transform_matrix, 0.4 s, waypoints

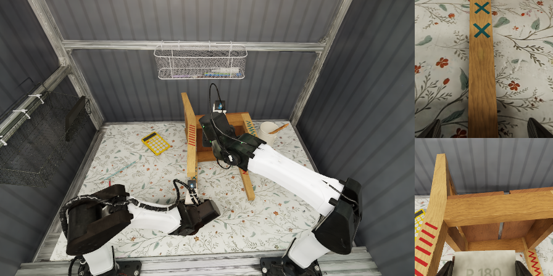R 381 -55 317, 90 5 -44, 3 -100 -4, 54. L 240 29 36, 76 -2 -66, -1 -100 2, 79. Camera -121 -5 805, 68 -3 -73, -2 -100 2
right matrix: 0.443 0.031 0.896 0.381 -0.023 -0.999 0.045 -0.055 0.896 -0.041 -0.442 0.317; gripper: 0.054
left matrix: 0.655 -0.008 0.755 0.240 0.007 -1.000 -0.017 0.029 0.755 0.017 -0.655 0.036; gripper: 0.079

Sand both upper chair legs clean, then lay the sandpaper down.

right matrix: 0.501 0.024 0.865 0.414 0.008 -1.000 0.023 -0.008 0.866 -0.004 -0.501 0.325; gripper: 0.050
left matrix: 0.643 -0.001 0.766 0.251 0.001 -1.000 -0.002 0.029 0.766 0.002 -0.643 0.022
